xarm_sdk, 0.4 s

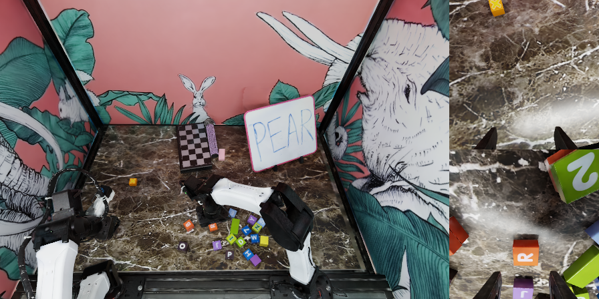R 211 -11 53, 0 1 -100, 28 -96 -1, 45. L 170 321 148, 47 -10 -88, -21 -98 -1, 54. Camera -136 -36 910, 63 -2 -78, -1 -100 2
right.set_servo_cartesian([211.1, -10.9, 52.9, -179.3, -0.1, 16.5])
right.set_gripper_position(415)
left.set_servo_cartesian([170.2, 321.3, 148.2, -179.6, -28.6, -12.3])
left.set_gripper_position(493)

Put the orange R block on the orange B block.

right.set_servo_cartesian([209.4, -11.9, 19.1, -180.1, 0.9, 16.4])
left.set_servo_cartesian([170.4, 321.3, 148.2, -179.6, -28.6, -12.3])
left.set_gripper_position(494)
